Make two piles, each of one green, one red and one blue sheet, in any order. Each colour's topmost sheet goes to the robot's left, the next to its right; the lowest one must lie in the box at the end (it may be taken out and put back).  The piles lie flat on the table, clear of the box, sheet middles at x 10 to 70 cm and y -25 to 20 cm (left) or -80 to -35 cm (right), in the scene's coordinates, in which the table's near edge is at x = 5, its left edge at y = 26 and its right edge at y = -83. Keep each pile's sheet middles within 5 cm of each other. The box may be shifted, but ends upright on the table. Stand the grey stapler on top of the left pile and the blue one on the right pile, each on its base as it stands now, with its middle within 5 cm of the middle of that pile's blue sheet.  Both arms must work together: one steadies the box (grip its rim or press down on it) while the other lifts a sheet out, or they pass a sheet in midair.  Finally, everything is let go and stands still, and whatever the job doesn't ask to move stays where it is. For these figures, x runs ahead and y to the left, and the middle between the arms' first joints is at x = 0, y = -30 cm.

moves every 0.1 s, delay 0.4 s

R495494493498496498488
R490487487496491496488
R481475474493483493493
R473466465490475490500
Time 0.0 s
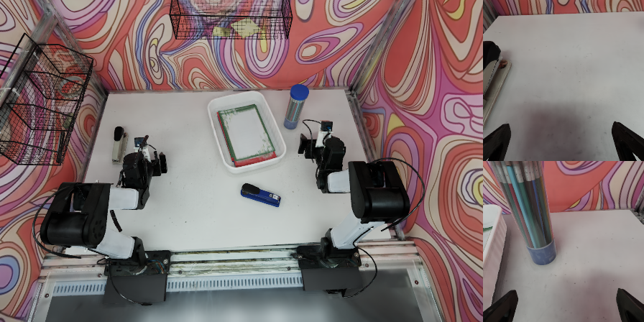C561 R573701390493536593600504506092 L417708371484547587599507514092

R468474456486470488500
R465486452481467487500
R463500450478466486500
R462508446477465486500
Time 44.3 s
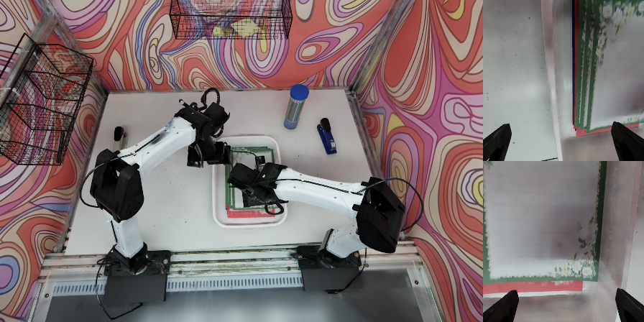C561 R524702329508596527599489509090 L486696356513599503599487502091

L516512496495496501500
L506509495496496501500
L501508494496497502500
L500507494496498502500
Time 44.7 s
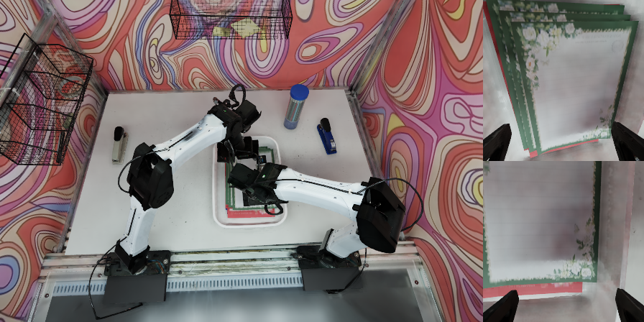C561 R525702329509596528599489507090 L506699360518598504598482504091

L500507494497498502500
L501508495497498502500
L501508496497499501500
L500507497
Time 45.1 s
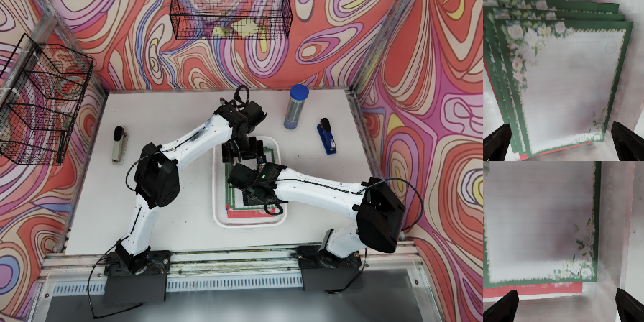C561 R524702329509596528599489507090 L507700360518598503598482506091

L500504498
hold
hold
hold
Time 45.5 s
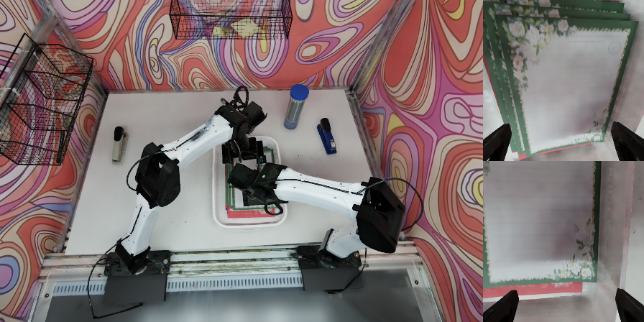C561 R524702329509596528599489507090 L507701360517599501598483508091

R505503500499499500460 L500502499
R509505500499499500460 L501504499
R518512500499499500460 L502510499
R524516500500499501460 L503516498500501501500
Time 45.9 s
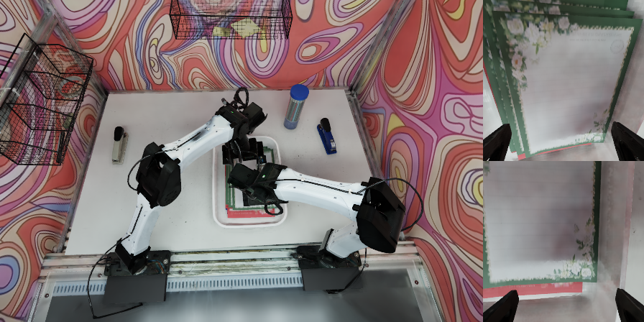C561 R524702329509596528599489507090 L507702360517598501598483508091

R524522501500499502460 L504526498
R518527502501498503477 L505532499500502501500
R508526503501497504500 L504532501
R500523504501498504500 L503528502
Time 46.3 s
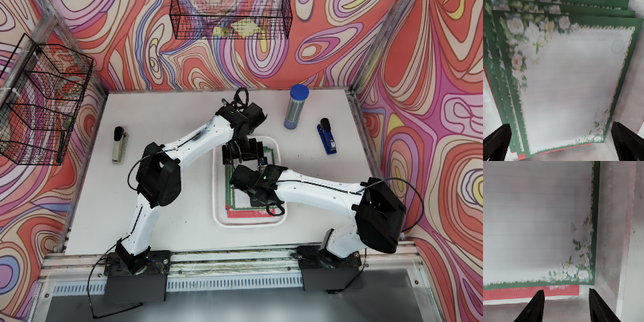C561 R529706329511596527599487507023 L507703359517599500598483508091

R494516505502498505500 L503521503
R494514504501499505500 L503517503
R497517502500499503500 L503519503
R499519501 L502523502
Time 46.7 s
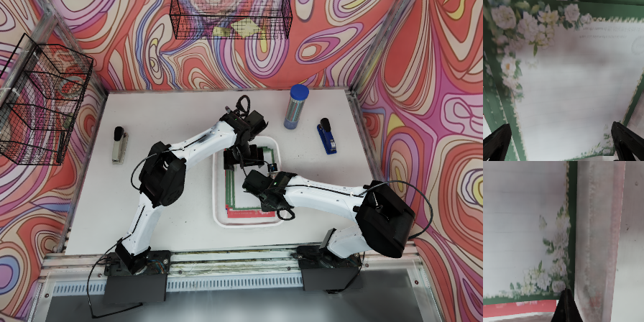C561 R536715328512596527599485508000 L508712358515599498599485508091

R499517500 L501521501
R499512500 L501516501
R500509499 L500514500
R501508498 L499514499
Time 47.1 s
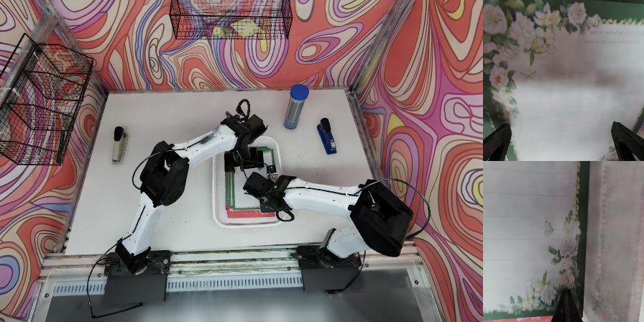C561 R534719329509595529599488509000 L508716359516599499598484508091

R501507497 L498513498
R501507497 L497513498
R501507497 L497513498
R500506497 L497514498
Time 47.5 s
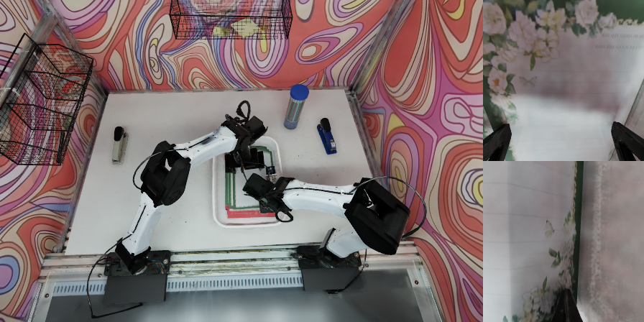C561 R534720330508595530599488509000 L509717360518598500598482508091

R500506497 L497513498
R499504497 L497513498
R499504497 L497513498
R498504496 L497513497
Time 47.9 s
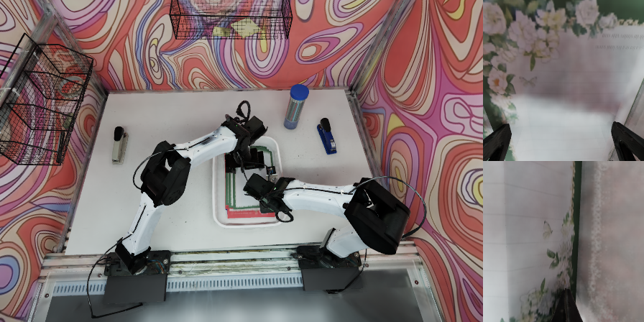C561 R535721330509595530599488509000 L509717360518598501598482508091

R498503497 L497513497
R498503497 L497513497
R498503497 L497513497
R498503497 L497512497
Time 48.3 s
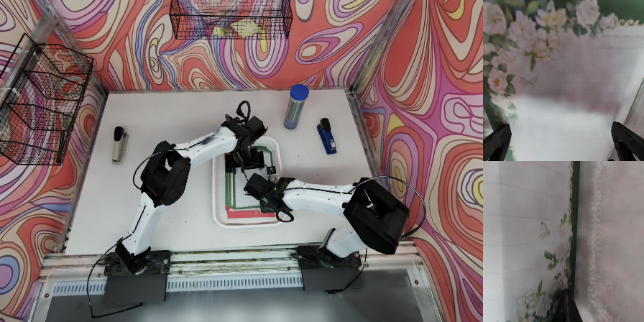C561 R535721331509595530599488508000 L509717360518598501598482508091

R498502497 L497512497
R498502497 L497513497
R498502497 L497513497
R498502497 L497512497
R498506497 L502512497
R498510497 L507511497
R498509497 L517509498
R497507497 L525509497
R496501499 L531508496
R497501499 L530507495
R497501499 L518508495
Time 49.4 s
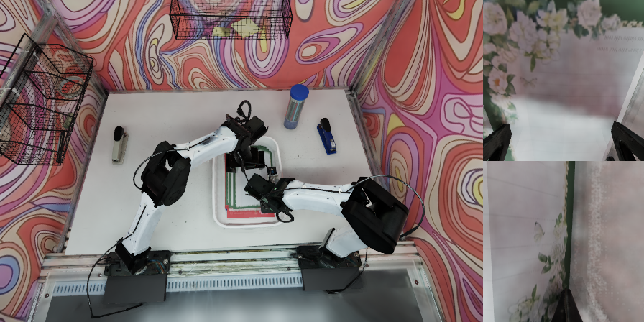C561 R536724330510595529599487509000 L510717360517598501598483507091

R497501499 L507508496498499502500
R497501499 L499508496498499502500
R497501499 L498508497
R497501499 L498508497
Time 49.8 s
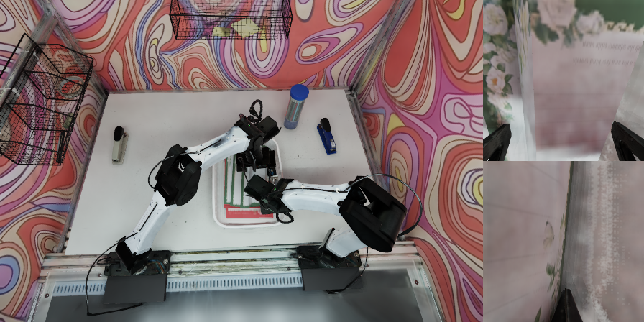C561 R535724330509595529599488509000 L521717361518598502598482505091

R497501499 L498508497
R497501499 L498507497
R497501499 L498507497
R497501499 L498507497
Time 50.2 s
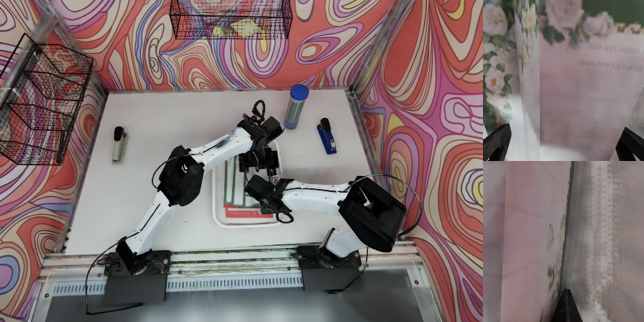C561 R535724330509595529599488509000 L521717360518598502598482506091

R497501499 L499507497
R497501499 L498507498
R497501499 L499506498
R497501499 L499506498
R497501499 L499506498
R497501499 L499506498
R497501499 L499506498
R497501499 L499506498
R497501499 L499506498
R497501499 L499506498
R497501499 L499506498
R497501499 L499506498
R497501499 L499506498499500501460
R497501499 L499506498499500501460
R497501499 L500505499499500500473
R497501499 L499504500499500501492
R497501499 L497505499499500501494
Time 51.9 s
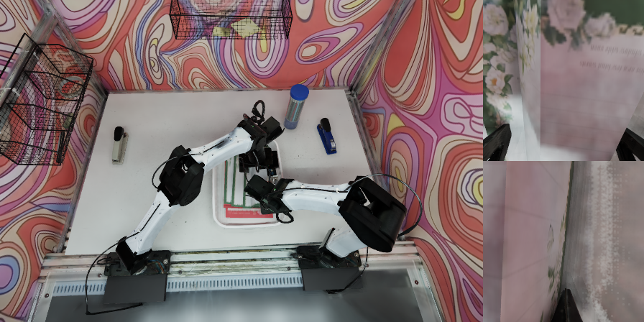C561 R535724330509595529599488509000 L521717360517599501598483507072

R497500499 L497505500499500501494
R497501499 L498505500500500501494
R497501499 L497505500499500501504
R497501499 L497505500
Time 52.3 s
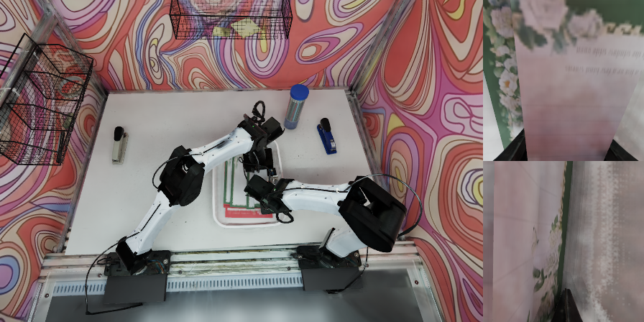C561 R535724330509595529599488509000 L522717360518598501598482507051

R497501499 L497505500
R497501499 L497505500
R497501499 L497505500
R497501499 L497505500
R497501499 L497505500
R497501499 L497505500
R497501499 L497505500
R497501499 L497505500
R498501499 L497505500
R497501499 L497505500
R497501499 L497505500
R497501499 L497505500
R497501499 L497505500
R497501499 L497505500
R497501499 L497505500
R496491496 L497505500
R496482493 L497505500
R494462486 L497505500
R491443482 L497505500
R493427486502502503500 L497505500
R503425487502504502500 L497505500
R524448497501505501500 L497505500
R539470507500506502500 L497505500
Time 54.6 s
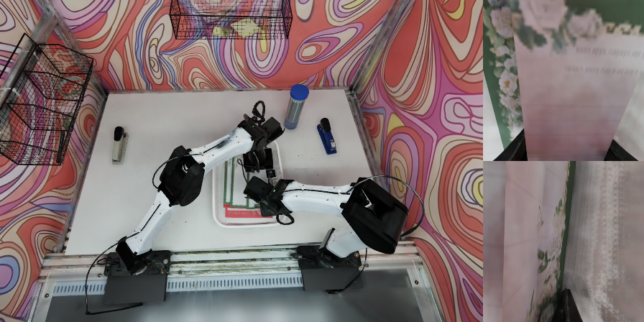C561 R533719326507596526599489512000 L522717360518598501598482507051

R542485514500505503500 L497505500
R536492514500502503500 L497505500
R519494507501497501500 L497505500
R508493503502496500500 L497505500
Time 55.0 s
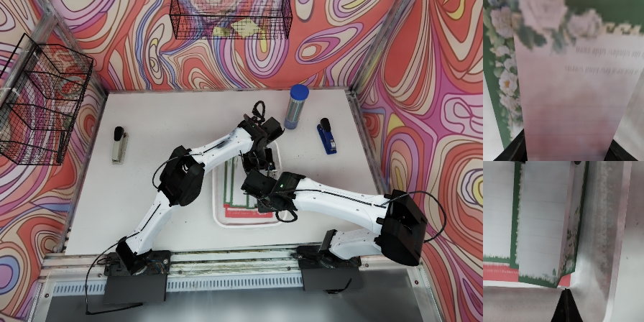C561 R532702326499596527600499508000 L522717360518598501598482507051

R502491502503496500500 L497505500
R502490503504498500500 L497505500
R503490503504499500500 L497505500
R504490503504500499500 L497505500
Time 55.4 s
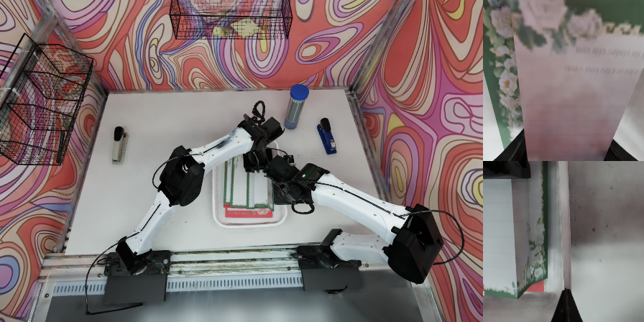C561 R541702329498597524600501504000 L522717360518598501598482507051

R504491503504500499500 L497505500
R504493503503501499500 L497505500
R503495502 L497505500
R502496502 L497505500
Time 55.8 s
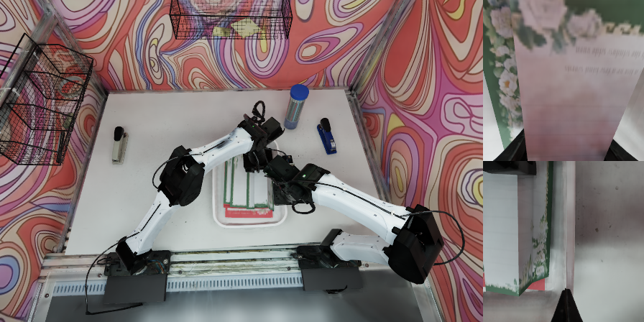C561 R541702329497597524600502506000 L522717360518598501598482507051

R501497502 L497505500
R500497502 L497505500
R499497501 L497505500
R499498501 L497505500
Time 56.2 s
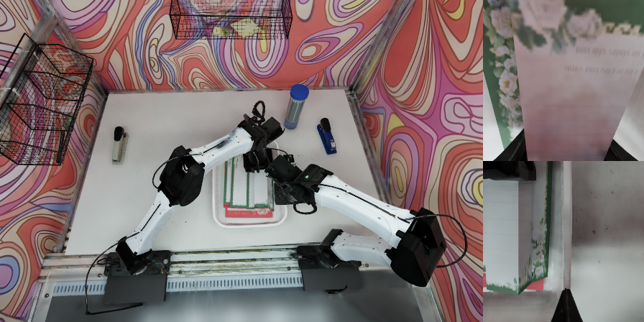C561 R542701329498597526600501506000 L522717360518598501598482507051

L497505500
L497505500
R499500500500500500540 L497505500
R499500500500500500540 L497505500
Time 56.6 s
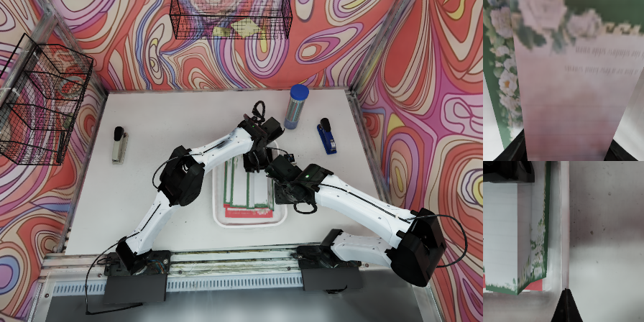C561 R542700329498596527600500506000 L522717360518598501598482507051

R499500500500500500528 L497505500
L497505500
L497505500
L497505500
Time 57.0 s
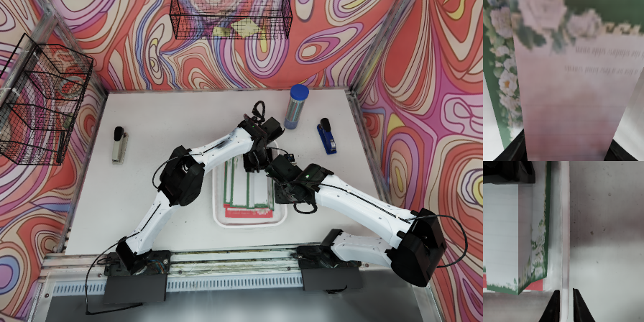C561 R542700329498596527600500506039 L522717360518598501598482507051

L497505500
L497505500
R500508500 L497505500
R500516500 L497505500
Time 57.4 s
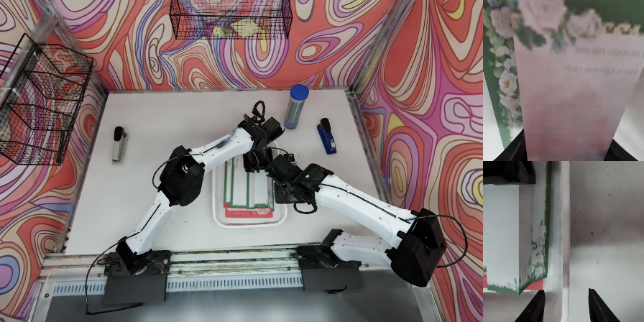C561 R542700329498596527600501506041 L522717360518598501598482507051

R500524500 L497505500
R501532499 L497505500
R501532499 L497505500
R499530500 L497505500
R499520501 L497505500
R499513501 L497505500
R499508501 L497505500
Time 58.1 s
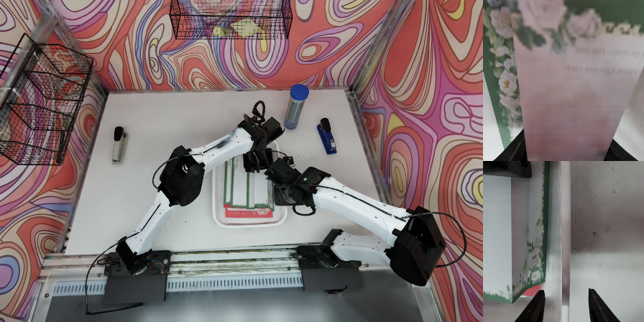C561 R542706329499596526600500506041 L522717360518598501598482507051

R501508499 L497505500
R502509498 L497505500
R503508497 L497505500
R502505498 L497505500
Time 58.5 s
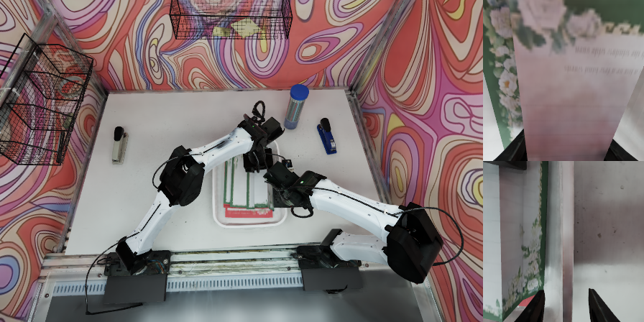C561 R541709330497596527600501506041 L522717360518598501598482507051

R501502499 L497505500
L497505500
L497505500
L497505500
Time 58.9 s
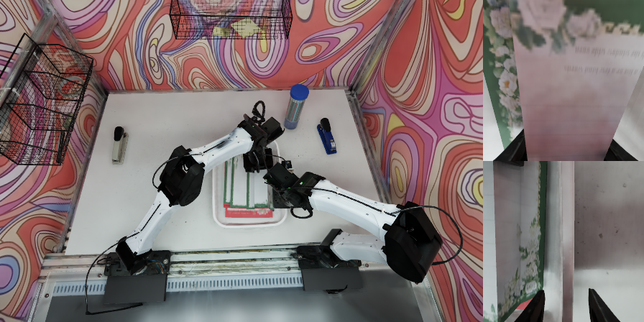C561 R542711329498596527600500506041 L522717360518598501598482507051

L497505500
L497505500
R500500500500500500465 L497505500
R500500500500500500465 L497505500
R500500500500500500483 L497505500
L497505500
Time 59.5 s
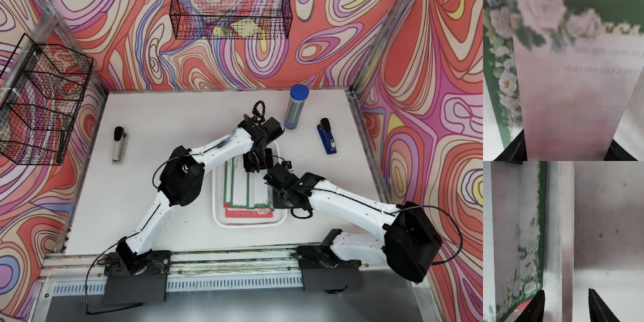C561 R542711329498596527600500506041 L522717360518598501598482507051

L497505500
L497505500
L497505500
L497505500
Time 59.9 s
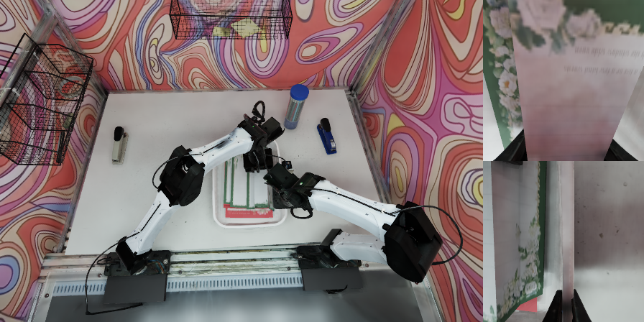C561 R542711329498596527600501506010 L522717360518598501598482507051

L497496500
L497486500
L498468501
L498451501
L494433500
L488420499503500498500
L476419496504500498500
L467423493503501498500
L466433494503501498500
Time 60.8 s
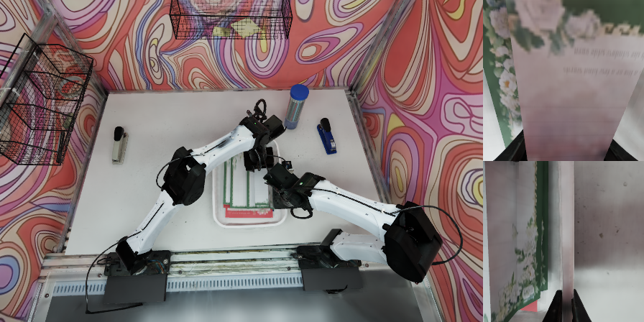C561 R542711329498596527600501506010 L522712360515599498599485507051

L471433499505501496500
L481443501507501495500
L489452501507502494500
L494458502508502493500
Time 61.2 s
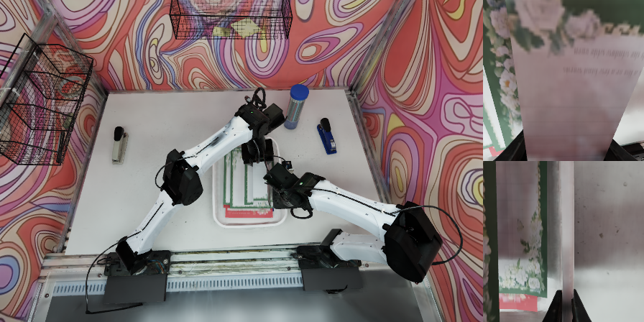C561 R542711329498596527600501506010 L517698357513599496599487508051

L496459503508502493500
L497459504508502493500
L498458505508502492500
L498460504508502492500
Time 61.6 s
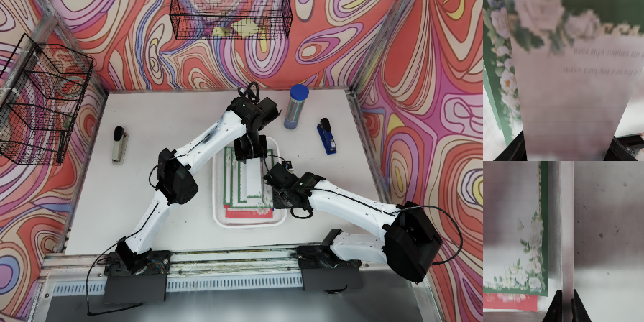C561 R542711329498596527600501506010 L513694357512599495599489509051

L497467503506501494500
L498478503504500496500
L500493502
L500505501
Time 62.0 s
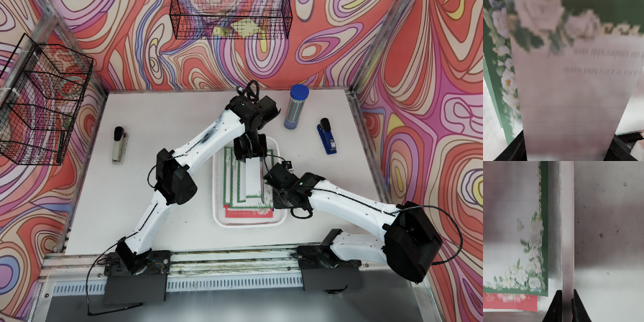C561 R542711329498596527600501506010 L513689357515599498599485507051

L500507500
L500507500
L500507500
L500507500
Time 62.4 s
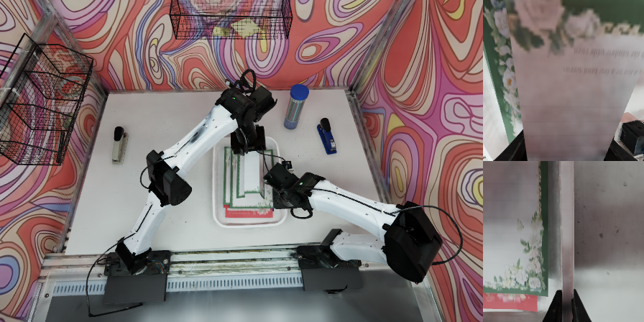C561 R542711329498596527600501506010 L512682357519598503598481506051

L500507500
L500506500
L501505500
L501505500
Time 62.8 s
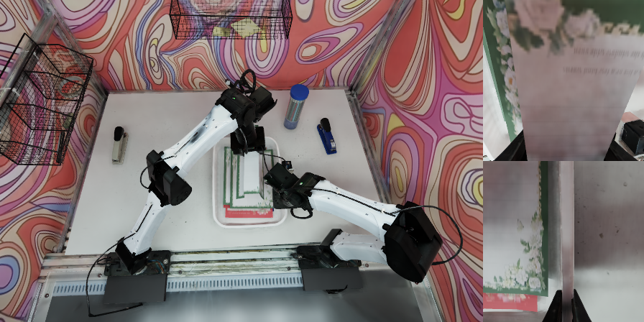C561 R542711329498596527600501506010 L512682357519598502598481506051

L501505500
L501504500
L501502501
hold
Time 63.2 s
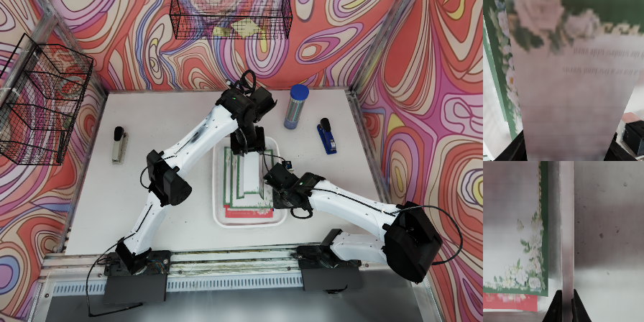C561 R542711329498596527600501506010 L512682357518598502598482506051

hold
L501498501
L501498500
hold
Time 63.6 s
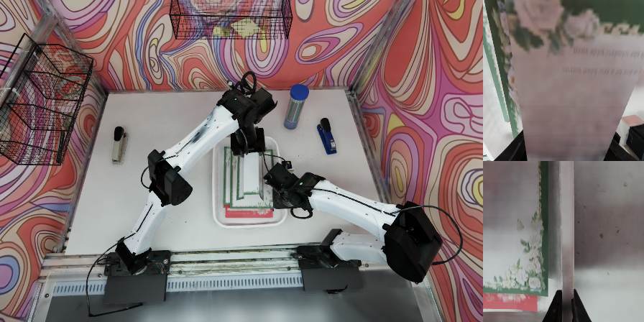C561 R542711329498596527600501506010 L512684357517598501598483506051

hold
hold
hold
hold
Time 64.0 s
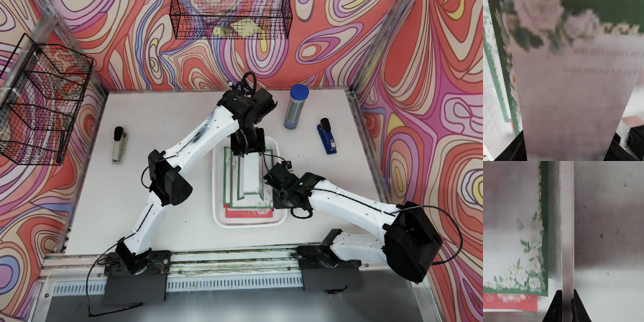C561 R542711329498596527600501506010 L512684357517598501598483506051

hold
hold
hold
hold
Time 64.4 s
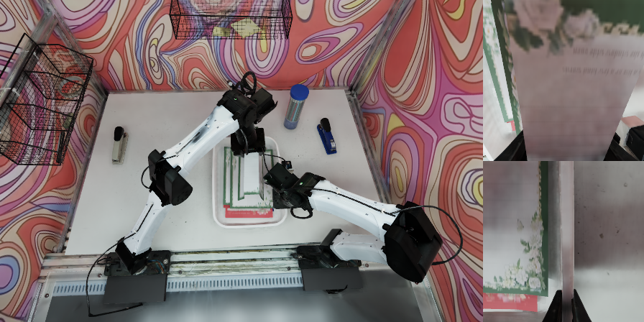C561 R542711329498596527600501506010 L512684357518598501598482506051

hold
hold
hold
hold
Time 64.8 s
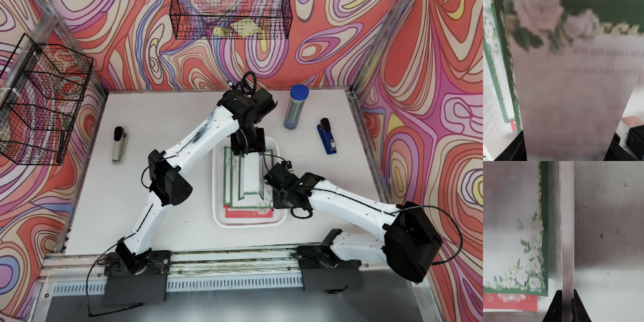C561 R542711329498596527600501506010 L512684357518598501598482506051

hold
hold
hold
hold
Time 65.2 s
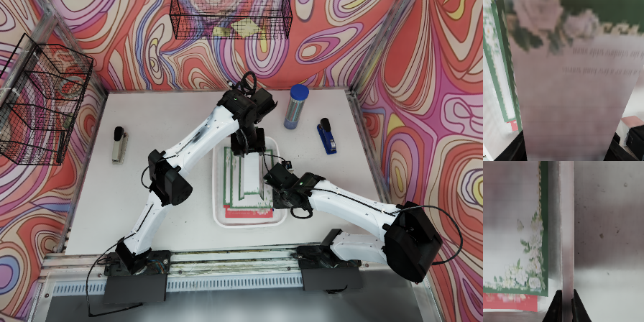C561 R542711329498596527600501506010 L512684357518598501598482506051

hold
hold
hold
L488499498
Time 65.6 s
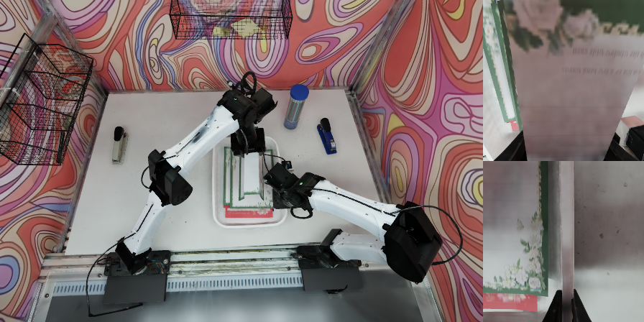C561 R542711329498596527600501506010 L512684357518598501598482506051

L475500496500500501500
L449498491500500503500
L432491493503501501500
L419489493504502501500
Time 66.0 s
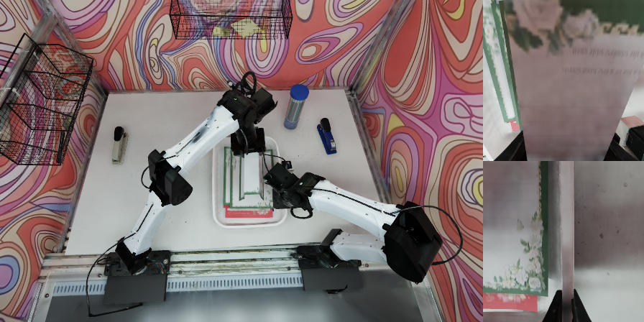C561 R542711329498596527600501506010 L512685357517598501598483506051

L415490493505503501500
L414495491504504502500
L413501488503505504500
L412503486502506505500
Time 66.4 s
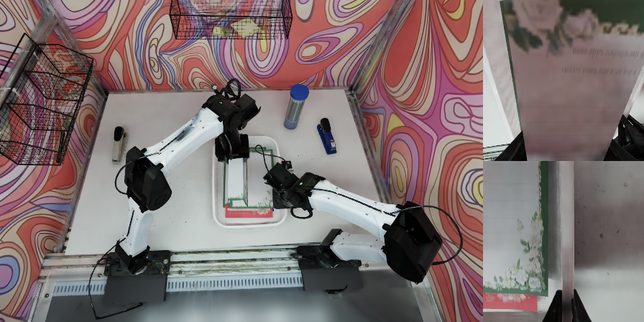C561 R542711329498596527600501506010 L491686352512599497599488510051

L412503485501507505500
L411503483500508506500
L411504481499508506500
L411505479499509507500
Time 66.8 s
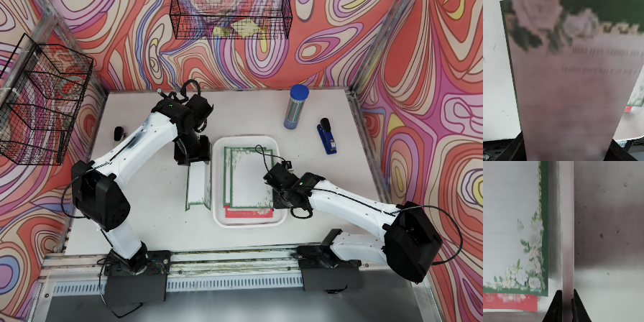C561 R542711329498596527600501506010 L462684347509600500599491513051

L411506476497510507500
L415512476497511506500
L421518476496511506500
L447534481496512504500
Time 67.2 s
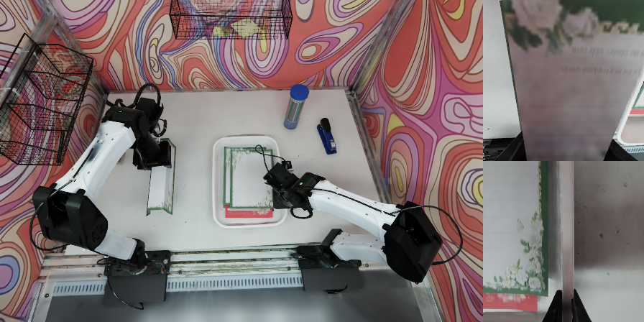C561 R542711329498596527600501506010 L432684344504600503599495516051

L470545489498512502500
L490551496500511501500
L496551501502508500500
L497544504503505500500
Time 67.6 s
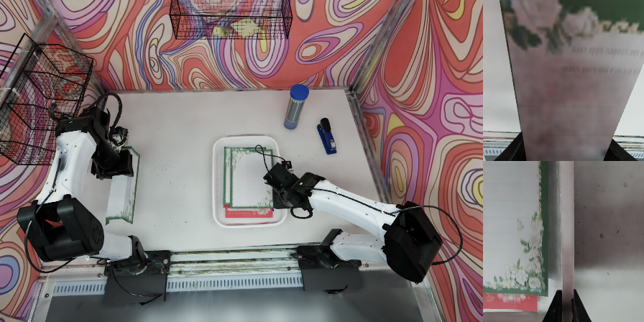C561 R542711329498596527600501506010 L404689336498600500599502517051

L498538505502504500500
L498531505502503500500
L499527503
L500519500
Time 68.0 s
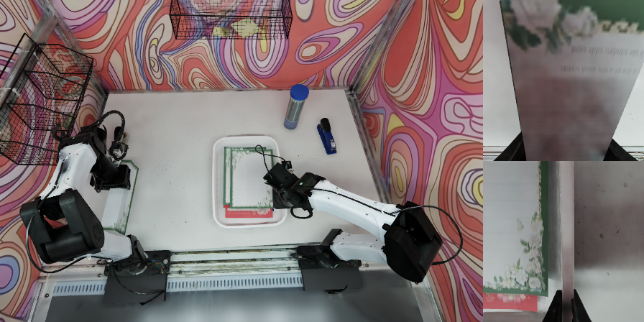C561 R542711329498596527600501506010 L403704334497600498600503509051

L500513498
L501508497
L501507495498502499500
L502507493497502498500
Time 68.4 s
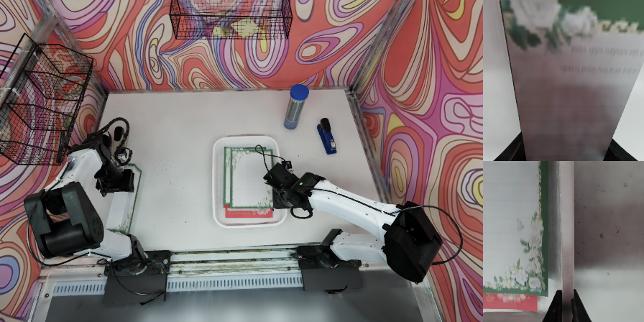C561 R542711329498596527600501506010 L402711336497600501600503508051

L502507492497502498500
L502507493497501498500
L502504495
L501502498
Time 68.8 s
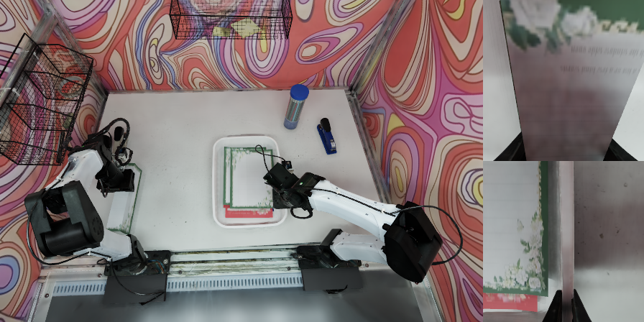C561 R542711329498596527600501506010 L402712337496600502600504507051

hold
hold
hold
hold
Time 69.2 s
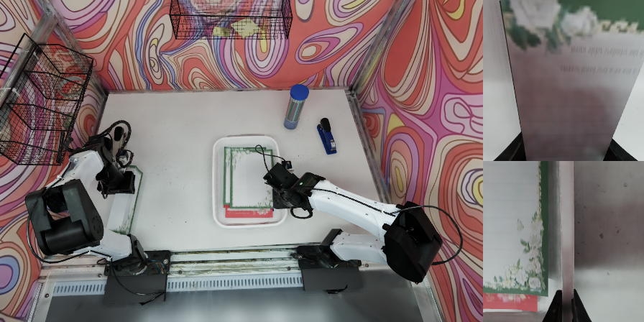C561 R542711329498596527600501506010 L402713335497600500600503506051

R500500500500500500540 L501500499500500500540
R500500500500500500540 L501500499500500500540
R499500500500500501540 L501500500500500500524
R498500500500501501540
R498500500500501501535
